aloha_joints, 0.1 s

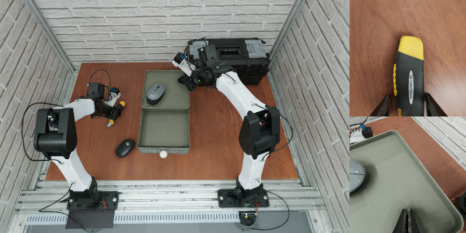R joints 20 108 98 -38 -28 -29, 449 -63 222, 40 65 -65, 85 -52 1, 0. L joints -1 108 64 -22 9 20, 413 272 21, 39 -17 -91, -38 -92 1, 46. Camera -141 -39 908, 51 1 -86, -1 -100 -2
[-0.009, 1.893, 1.113, -0.388, 0.161, 0.345, 0.51, 0.353, 1.881, 1.717, -0.662, -0.487, -0.498, 0.00]

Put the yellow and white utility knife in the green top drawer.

[-0.011, 1.893, 1.108, -0.392, 0.161, 0.343, 0.40, 0.355, 1.898, 1.717, -0.684, -0.481, -0.498, 0.00]
